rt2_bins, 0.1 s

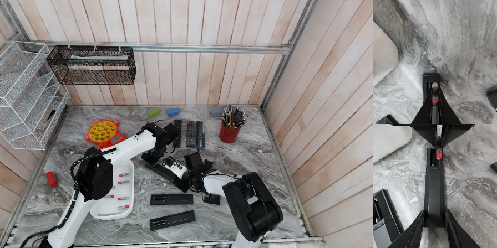R 314 -71 23, 33 55 -76, 86 -51 0, 40. L 392 45 42, 17 25 -95, 86 -51 2, 9. Camera -86 -97 879, 64 -1 -77, 2 -100 3

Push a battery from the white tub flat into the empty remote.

0 128 128 128 128 128 128 180 128 128 129 128 128 128 255
